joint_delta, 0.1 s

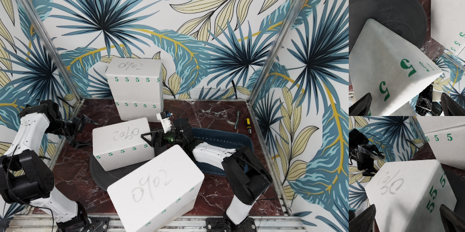R joints 35 98 54 28 -31 27, 343 48 193, 36 90 -25, 69 -43 -59, 94. L joints 20 95 85 -76 45 -40, 332 297 206, 26 -65 -72, 75 -32 57, 93. Camera -109 -55 877, 63 -1 -78, 0 -100 2

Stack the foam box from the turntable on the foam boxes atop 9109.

R500498498499501501500 L500501499498494500501
